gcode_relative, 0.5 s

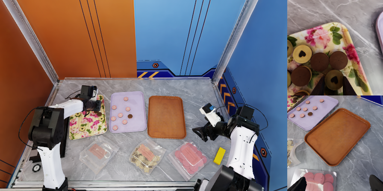R 271 -331 192, 57 51 -64, 66 -76 -1, 93. L 509 241 26, 56 -5 -83, -10 -100 -1, 28. Camera -128 -62 881, 64 0 -77, 0 -100 -1

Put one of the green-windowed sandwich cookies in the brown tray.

T1 G91 G1 X0.0 Y0.0 Z0.0 A0.0 B0.0 C0.0 S93.3
T2 G91 G1 X0.5 Y-0.4 Z14.2 A0.0 B-0.2 C0.0 S26.4
